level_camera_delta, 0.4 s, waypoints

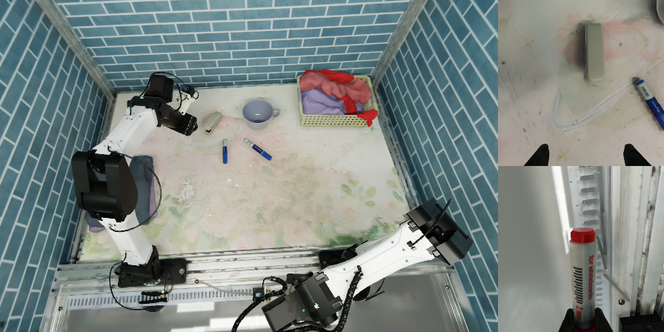R 113 787 8, -2 100 2, 3 -2 100, 16. L -222 730 539, 21 88 43, 89 0 -45, 60. Camera 868, -1 89 46, 100 1 0

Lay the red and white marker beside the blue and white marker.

R498484643506549482484 L500500500500500500501
